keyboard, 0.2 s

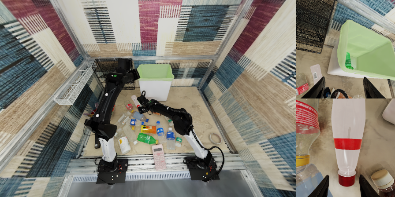R -70 755 462, -34 87 35, 84 11 53, 49. L -105 422 551, 20 56 81, 90 -43 7, 61. Camera 795, -1 78 62, 100 1 0

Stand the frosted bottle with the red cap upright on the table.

R> f5 L> x1
